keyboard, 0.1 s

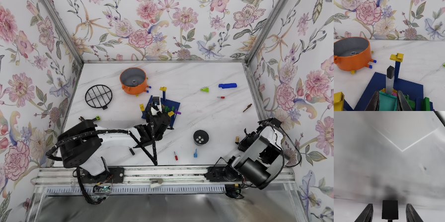R 395 883 300, -11 98 14, -77 0 -64, 41. L -42 737 459, 1 23 97, 100 -1 -1, 22. Camera 903, 0 87 50, 100 0 0

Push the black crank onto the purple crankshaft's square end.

L> x1
